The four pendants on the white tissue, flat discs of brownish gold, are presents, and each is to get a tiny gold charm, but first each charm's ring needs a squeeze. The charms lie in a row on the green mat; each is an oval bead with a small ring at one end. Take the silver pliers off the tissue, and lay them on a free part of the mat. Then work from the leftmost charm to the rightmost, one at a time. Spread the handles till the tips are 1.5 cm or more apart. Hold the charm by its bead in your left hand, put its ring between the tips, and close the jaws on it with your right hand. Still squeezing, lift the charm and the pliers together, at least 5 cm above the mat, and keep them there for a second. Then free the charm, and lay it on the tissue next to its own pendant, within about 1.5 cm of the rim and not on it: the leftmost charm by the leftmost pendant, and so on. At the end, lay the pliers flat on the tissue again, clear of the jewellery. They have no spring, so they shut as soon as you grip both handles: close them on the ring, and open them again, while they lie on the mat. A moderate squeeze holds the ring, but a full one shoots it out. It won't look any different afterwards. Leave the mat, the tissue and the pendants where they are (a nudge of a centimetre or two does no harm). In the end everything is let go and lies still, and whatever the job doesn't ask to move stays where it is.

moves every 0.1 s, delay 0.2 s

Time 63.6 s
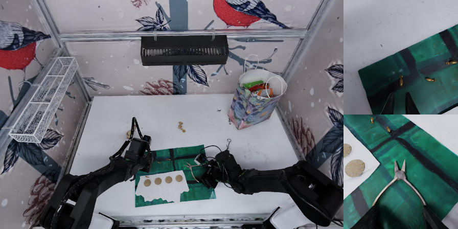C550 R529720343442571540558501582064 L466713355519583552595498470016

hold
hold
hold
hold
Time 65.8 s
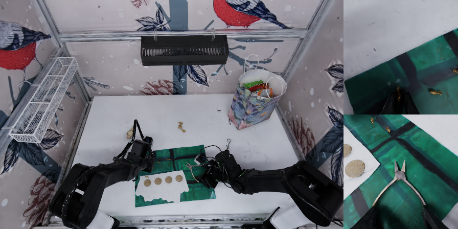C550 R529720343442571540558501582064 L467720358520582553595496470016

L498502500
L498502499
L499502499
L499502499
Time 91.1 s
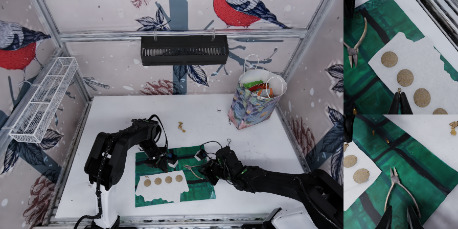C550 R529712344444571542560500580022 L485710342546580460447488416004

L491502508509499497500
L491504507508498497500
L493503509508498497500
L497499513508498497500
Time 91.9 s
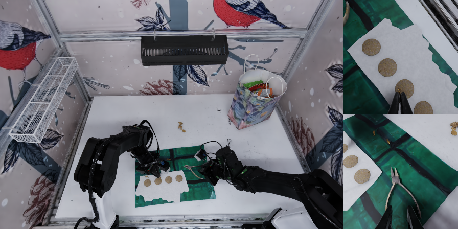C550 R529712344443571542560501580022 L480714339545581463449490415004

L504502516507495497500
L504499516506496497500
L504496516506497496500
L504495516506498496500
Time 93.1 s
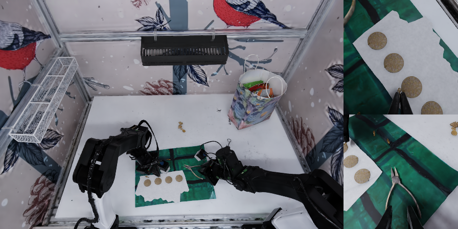C550 R529712344443571542560501580022 L480716342548583470452496412004

hold
hold
hold
hold
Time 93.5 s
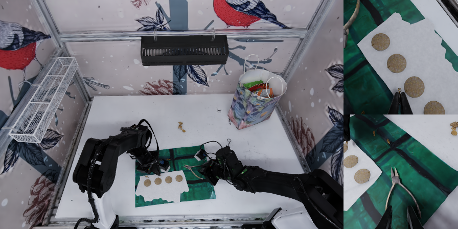C550 R529712344443571542560501580022 L480715342549582470452497412004

R500502500500492500500 L499503500
R500503500500484500500 L497506500
R499509500500485500500 L497508500
R499516497499488498500 L498510500
R498519492498491498500 L498510499
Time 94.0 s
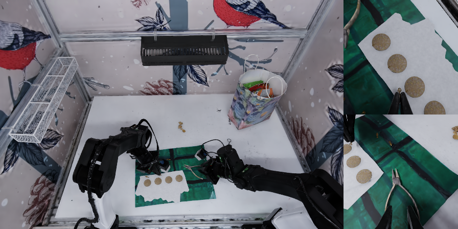C550 R529711346439569539554501584022 L480715343549582471452497412004

R499517493499494498500 L498511498
R500517494499496499500 L498511497
R502520494499497498500 L497512496
R503520493498498497500 L497512495
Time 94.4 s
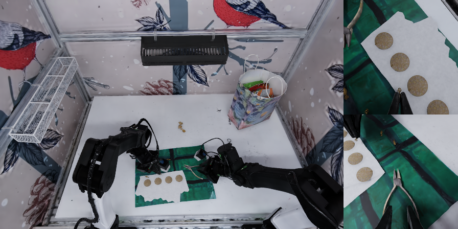C550 R527713346437569536549500587022 L481715344549582472452499412004

R504520493498498497500 L497513495497500501500
R503519493498498497500 L497513494497500501500
R504519493497499497500 L497513493496500501500
R504519492497499497500 L496513493496500501500
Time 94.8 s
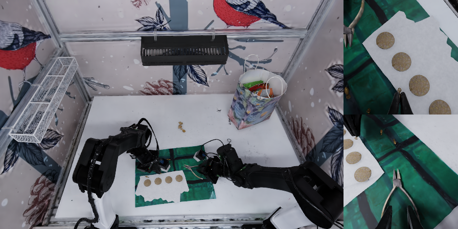C550 R527715346436568536549500587022 L481715345550583473452500412004

R505517493497499497500 L496513492496500501500
R505516493497499497500 L497511493496500501500
R505515492497499497500 L498506496
R505515492497499497500 L500502499
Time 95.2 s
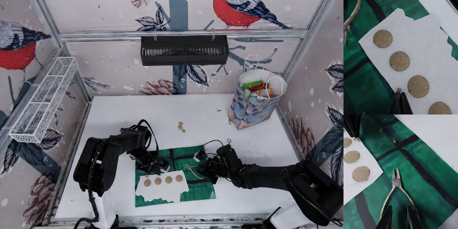C550 R527716346436568536549500587022 L480718343549582471453497412004

R505515491497499497500
R505513493497499497500
R503508496
R501503499
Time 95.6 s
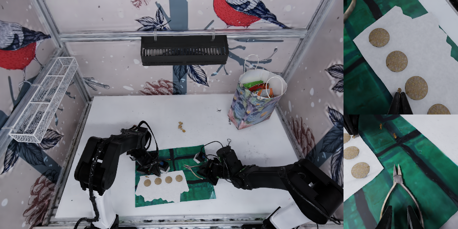C550 R528719344438570534549501587022 L480719343549582470453497412004

hold
hold
hold
R500500499499500500522 L500500500500500500509
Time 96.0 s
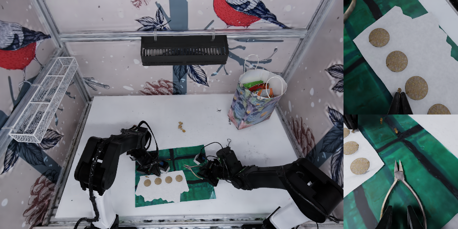C550 R528720344438571534548500588022 L480719343549582470452497412004

R500500499499500500522 L500500500500500500509
R500500499499500500533 L500500500500500500506
R500500499499500500521
R500500499499500500511
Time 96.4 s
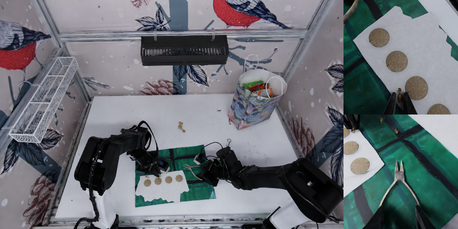C550 R528720344438571534548501588053 L480719343549582470452497412012

hold
hold
hold
L500497500
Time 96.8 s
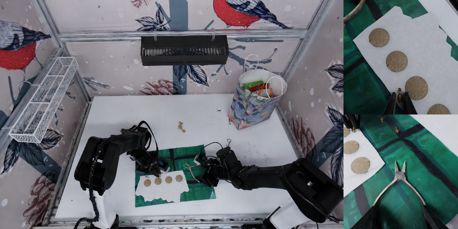C550 R529720344438571533548501588064 L480719343549582470452497412012

L500494500
L500490500
L500485500
L500480500
L501475502
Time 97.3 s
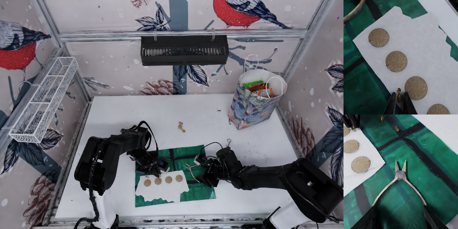C550 R529720343438571533548501588064 L480718342549582469453495412012

L500469508503499499500
L500465513503497499500
L497472524503498499500
L495480530
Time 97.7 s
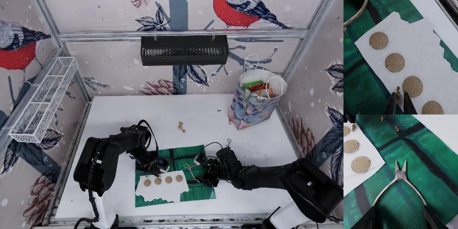C550 R529720343438571533548501588064 L480713344549582470453496412012

L494489530
L495497518
L496501511497500501505
L497501510498500501505
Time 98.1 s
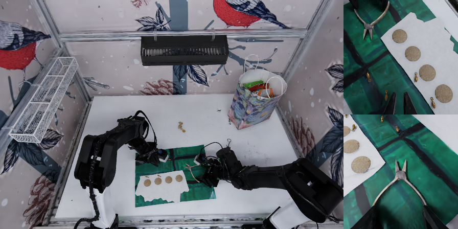C550 R529720343438571533548501588064 L478711353551582473455498411013

L497501513
L496501513
L496500511
L497500510
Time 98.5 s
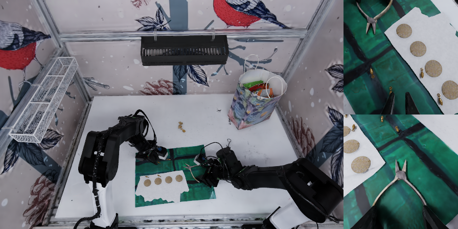C550 R529720343438571533548501588064 L478712356551581472455497411016

L497500510
L497500510
L497499509
L497498506
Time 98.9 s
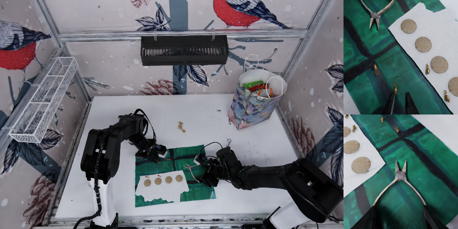C550 R528720344438571533548501588064 L478713358551581472455497411016

L498497503
L498496502
L498496502
L498496502
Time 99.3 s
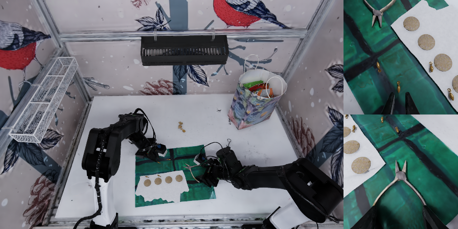C550 R528720344438571533548501588064 L477714359551581472455497411016

L498497502
L498499501
L498501500
L498501500
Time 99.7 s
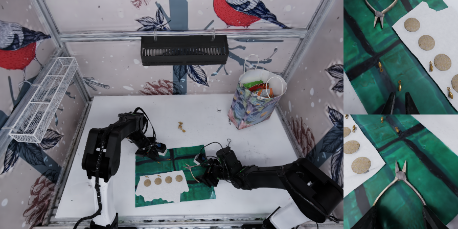C550 R528720344438571533548501588064 L477713360551581472455497411016

L498501500
hold
hold
hold
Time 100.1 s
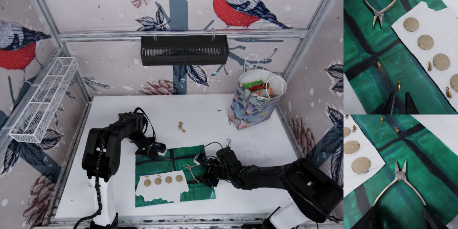C550 R528720344438571533548501588064 L477713360550581471455496411016

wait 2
L504505499
L507509497500499500500
L508511496
L506513496
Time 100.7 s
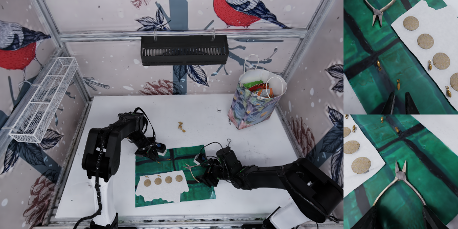C550 R528720344438571533548501588064 L477713360550582472455497411016

L505514496
L504513498
L504513497
L504513497
